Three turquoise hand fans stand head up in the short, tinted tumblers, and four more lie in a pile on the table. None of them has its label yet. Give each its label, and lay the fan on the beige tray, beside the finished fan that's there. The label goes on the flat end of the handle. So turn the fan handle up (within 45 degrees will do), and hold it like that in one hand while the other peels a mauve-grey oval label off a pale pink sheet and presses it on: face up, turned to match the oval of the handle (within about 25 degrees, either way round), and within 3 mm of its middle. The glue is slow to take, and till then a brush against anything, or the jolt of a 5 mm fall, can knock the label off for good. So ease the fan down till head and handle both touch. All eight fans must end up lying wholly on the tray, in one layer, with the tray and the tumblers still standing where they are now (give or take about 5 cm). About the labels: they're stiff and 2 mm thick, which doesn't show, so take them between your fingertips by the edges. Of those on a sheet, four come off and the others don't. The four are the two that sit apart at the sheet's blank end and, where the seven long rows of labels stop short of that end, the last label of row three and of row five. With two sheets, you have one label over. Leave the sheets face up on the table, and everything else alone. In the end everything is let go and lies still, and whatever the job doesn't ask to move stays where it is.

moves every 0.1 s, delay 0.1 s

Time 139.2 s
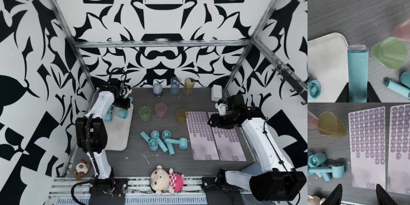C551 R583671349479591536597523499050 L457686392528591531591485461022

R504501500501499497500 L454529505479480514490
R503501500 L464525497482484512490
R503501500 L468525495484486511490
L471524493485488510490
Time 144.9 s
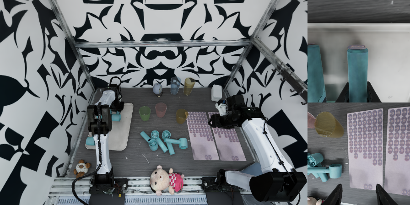C551 R584671349481591537598520501050 L435719403501599513600500495025

L499501500499500500510
L500500500500500500505
L501492498499500500500
L501485495
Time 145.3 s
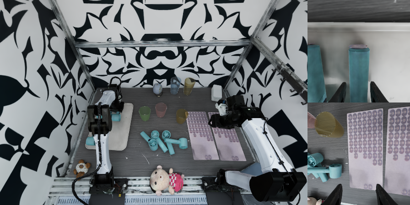C551 R584671349481591537598520501050 L435719403500599513600501495036

L501475493498500499500
L501466492
L499458494
L497455494
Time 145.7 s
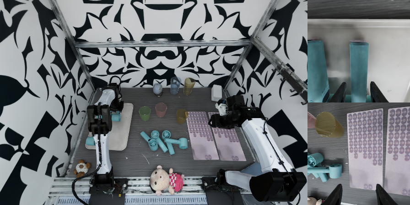C551 R584671349481591537598520501050 L435716402500599511600501495036

L491458495501501498500
L486460496502502497500
L477470498502502496500
L473480499502502496500
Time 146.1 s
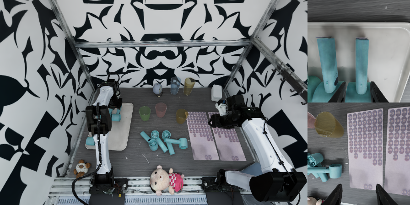C551 R584671349481591537598520501050 L433708402500599510600500495036

L477486500502502496500
L483493500501502496500
L489497500500503496500
L492501500500502496500
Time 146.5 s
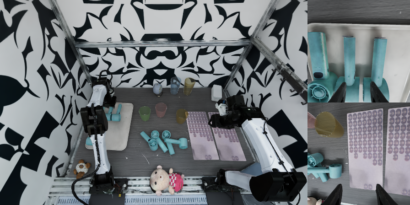C551 R584671349481591537598520501050 L424704403501599513600499496036

L492503499499502496500
L492503499500501497500
L492502500500501497500
L492501501500501497500
